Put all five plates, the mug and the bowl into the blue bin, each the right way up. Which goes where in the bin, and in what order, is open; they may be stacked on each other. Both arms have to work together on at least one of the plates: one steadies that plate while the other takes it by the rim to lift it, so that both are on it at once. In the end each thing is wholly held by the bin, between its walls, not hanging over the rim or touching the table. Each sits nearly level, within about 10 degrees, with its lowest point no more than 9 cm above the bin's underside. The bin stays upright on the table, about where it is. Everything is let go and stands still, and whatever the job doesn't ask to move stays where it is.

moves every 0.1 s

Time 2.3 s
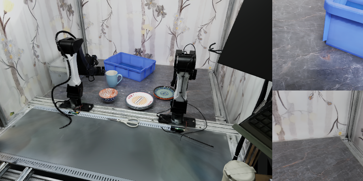C532 R584642550540506592592500460095 L427669594519543588598491483095

R491513490492498501490 L496496488494504501488
R483525481485496502490 L491491476489508503488
R475528471480493503483 L493473460489512504474
R470530467478491504489 L498462449490515504480
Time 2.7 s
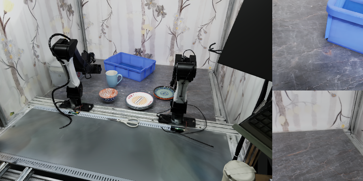C532 R580644545536513592593499464077 L424660588522546586597492479070

R470532467475488505485 L519469436489521505468
R469537467471486506491 L533480428487525507478
R467541466467483508485 L548491426486532509468
R464536467466480510490 L556495426487537511478
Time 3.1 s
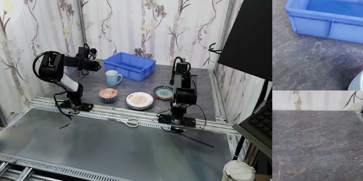C532 R571647536523532592597498476059 L435649568540551576589495455029

R460527465465476515483 L558500430488542512472
R457523461464473519488 L558502432490544513483
R457520459464472524486 L559503435493545513488
R455518457465472528492 L560502437495546512500
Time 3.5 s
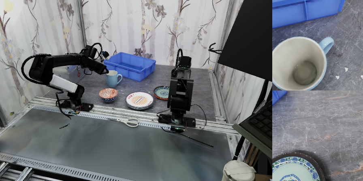C532 R563649528498559581599509496039 L454650548563563546560499420000

R453518458467473532500 L562504441497543511500
R451515458469475536500 L562505444498540510500
R450513459473478539500 L564506446500535507500
R450510460477482541500 L565506449502529504500
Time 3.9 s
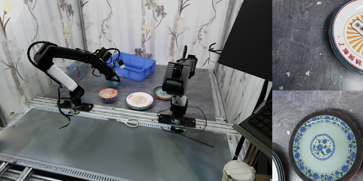C532 R553656518463575555591541506037 L474656527566575511519498402000

R447514459481487541500 L567508453503523501500
R445518458483491539500 L569510456503518499500
R449522459487494532500 L559511464502512498500
R455523462488496525500 L549510471502508498500
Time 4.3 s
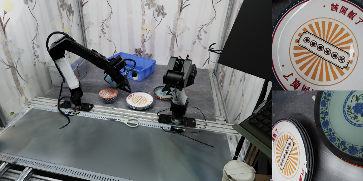C532 R541664507437568538574567502037 L491666510560580495493498400000

R469511475493497517500 L533500486501503496500
R480500487497499511500 L522492496501499495500
R489495496499500508500 L515486503501498494500
R490495496499500508500 L512487503501498495500
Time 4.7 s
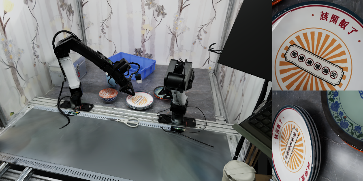C532 R537667504433565536570571501037 L496668507560580494491499400000

R490497494498500508500 L510488503501498496500
R490497493497499508500 L509488503500499496500
R492498493497499506500 L508490502500499497500
R494498495498499504500 L505494501
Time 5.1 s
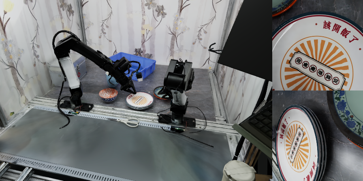C532 R535666504430562536567575501037 L498665508563578495492500400000

R496499496 L502497499
R498500496
R499501498
hold
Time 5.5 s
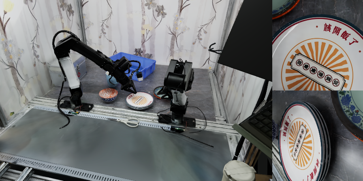C532 R534666503429561535565576501037 L498665508563577495493499400000

hold
hold
R499509508501502499500 L503508500500500499500
R497517515502503499500 L506515501501500497500
R492522513502502499500 L505525500
